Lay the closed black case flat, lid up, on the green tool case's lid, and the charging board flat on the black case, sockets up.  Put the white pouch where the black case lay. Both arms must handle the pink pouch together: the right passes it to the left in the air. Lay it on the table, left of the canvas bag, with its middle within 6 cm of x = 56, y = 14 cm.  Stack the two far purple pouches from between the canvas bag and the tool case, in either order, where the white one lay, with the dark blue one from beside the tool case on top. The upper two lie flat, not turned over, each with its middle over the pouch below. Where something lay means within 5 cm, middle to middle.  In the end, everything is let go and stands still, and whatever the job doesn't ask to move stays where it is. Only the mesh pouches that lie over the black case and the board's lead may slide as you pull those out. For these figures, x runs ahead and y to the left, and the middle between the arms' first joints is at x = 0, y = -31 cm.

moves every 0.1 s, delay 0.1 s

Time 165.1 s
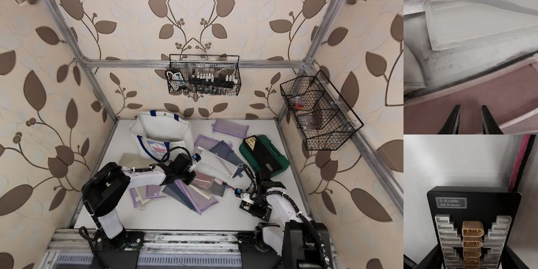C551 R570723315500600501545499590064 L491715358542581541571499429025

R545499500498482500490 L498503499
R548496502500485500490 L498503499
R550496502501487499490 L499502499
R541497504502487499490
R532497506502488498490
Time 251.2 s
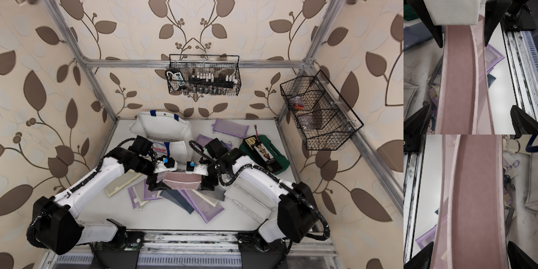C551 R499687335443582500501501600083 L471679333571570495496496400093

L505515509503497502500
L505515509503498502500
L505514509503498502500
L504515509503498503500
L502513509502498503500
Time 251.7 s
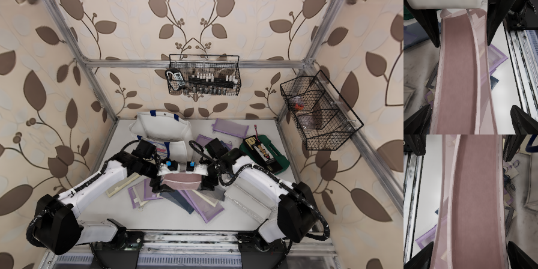C551 R499687335443582500501501600083 L473683333572570496496498400093

L500510509502497503500
L499509508501497503500
L498508507501498504500
L498508507501498504500
L497508506501498504500
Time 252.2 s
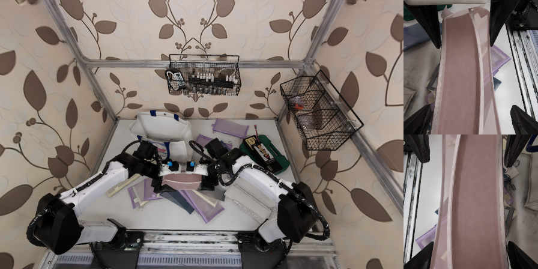C551 R499687335443582499501501600083 L474684334572569497497499400093

L497507505501498503500
L497505504500499503500
L499503502
hold
L500497501
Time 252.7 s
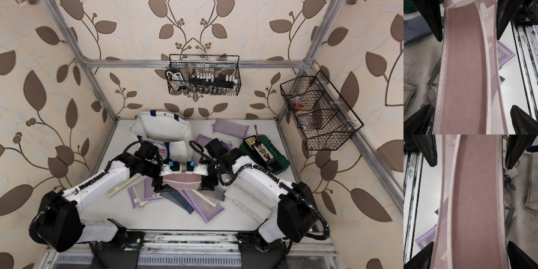C551 R499687335443582499501501600083 L473686335569572498498499400093

L501496500
L501496500
L501496500
L501496500
L501496500
L501496501
L501497501
L501498500
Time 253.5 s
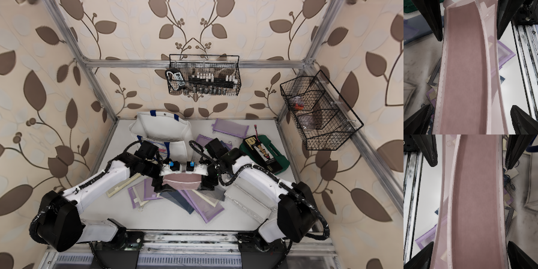C551 R499687335443582499501501600083 L473686335569572498499499400093

hold
hold
L500499499500500499467
L500499500500500499467
L500499499500500499480
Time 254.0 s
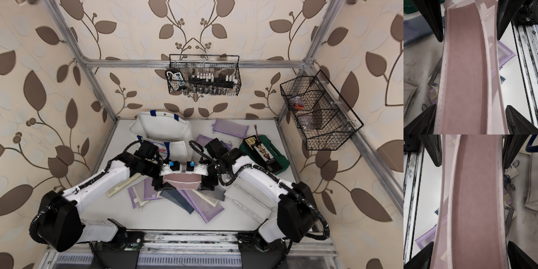C551 R499687335443582500501501600083 L473686335569572498498499400079

L501499499500500499482
L501499499500500499482
L500499499500500499482
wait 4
R500500499500500499514
R500500499500500499510
R501500500500501499509
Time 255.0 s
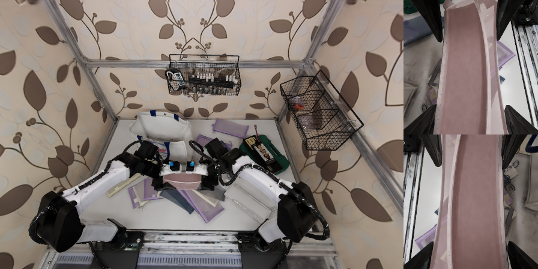C551 R499687335443582500501501600092 L473685335570571498498499400079

hold
L499504501
L499505501
L499505501
L499504501
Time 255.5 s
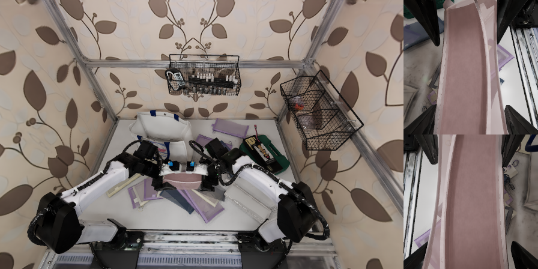C551 R499687336443582500501501600092 L474684335571570498498500400079

R504494499 L499504501
R507488499 L499504501
R511479499 L499504501
R513470501 L499503501
R515464501 L499502501
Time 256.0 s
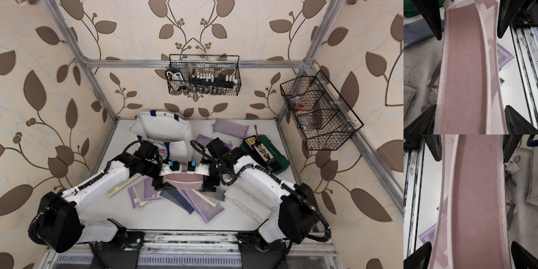C551 R502684335445583500503502600092 L474685335571571498498499400079

R517464498500499501500
R520477488497504497500
R521488480495509494500
R521503474493514490500 L493496500500498500490
R520514473492518488500 L487491500500497498490
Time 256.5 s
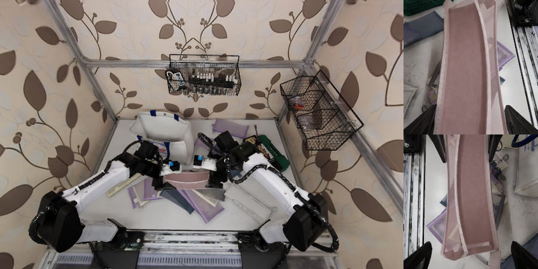C551 R509674333447585505511501599092 L473685335570571498498499400079

R519524472490520486500 L471478500501494495490
R519526475490522485500 L459465499502491492490
R518524478492523485500 L450454497503490489490
R517523479493524486500 L448450493502491488490
R515524479493524486500 L446452498502487488490
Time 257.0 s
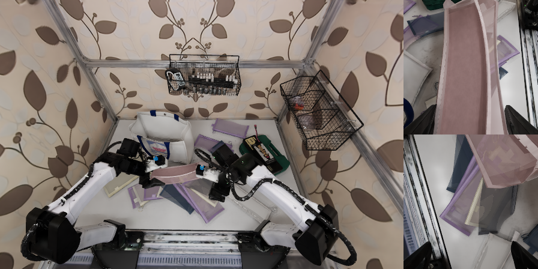C551 R515683322464593506534507594092 L455676339572568512517500401079

R514524479493524486500 L444456500502484488490
R511524480493524486500 L444467505503478490490
R510524481494524486500 L444473511504473492490
R507525481494523487500 L446479517504470494490
R506527481494523486500 L445481524505467495490
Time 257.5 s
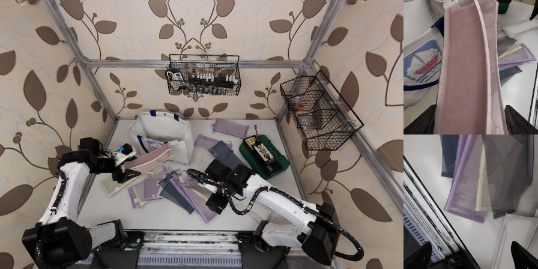C551 R518691313481598505557507582092 L428668344567563540552499414079

R505529481494523486500 L443482529505464496490
R504529481494523486500 L440483533506462497490
R504530484495520488500 L436486535505460498490
R503531487496518489500 L433490537504459499490
R503531493498513493500 L433497543503459500490
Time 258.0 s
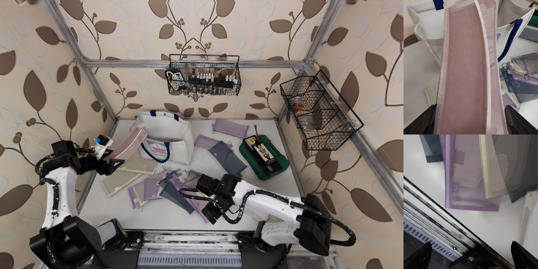C551 R519702305496600499575503566092 L405665355542560568586498448079

R502530497500508496500 L433503549503459500490
R501526500501504498500 L441517555501464501490
R499523501 L450526559500469502490
R498516502 L465532561500478503490
R498510501 L474534561500483504490
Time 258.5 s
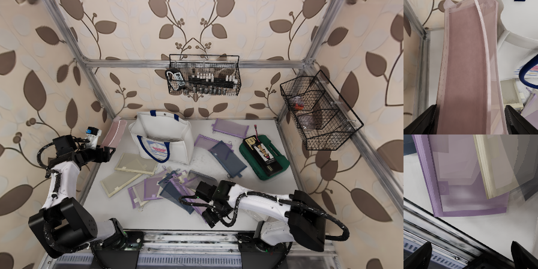C551 R521710304499600498580502560092 L387676374514566574599496485079

R498505501 L479534560500486504490
R500505501 L481532560501488505490
R501505500 L481526563503490506490
R501505500 L481523565504490506490
R502504499 L483523558505492506490
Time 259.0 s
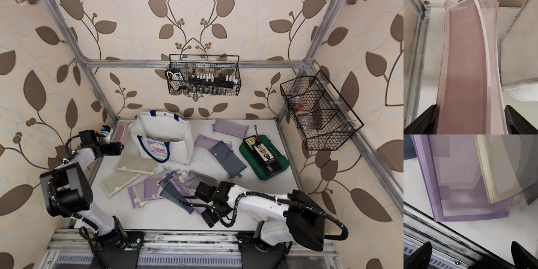C551 R520711304499600499580502560092 L384699393506575566600495496079

R502503499 L486525550505493505490
R502501500 L488524537506494505490
L490522530507495504490
L491517525508497504490
L493515522508498503490
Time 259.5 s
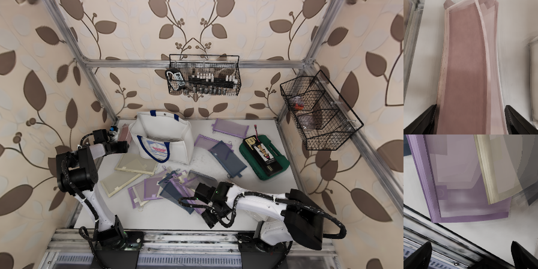C551 R520712304500600499579500561092 L382716403501576565600498501079

L494511518508498503490
L496509514507498503490
L497507512506499503490
L498507510505499502490
L498506507504499502490
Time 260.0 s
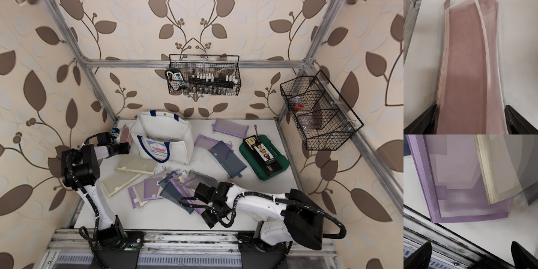C551 R520712304500600499579500561092 L381721406500574568600499501079

L499504505503499501490
L499502503
L499502503
L499502503
L499502503
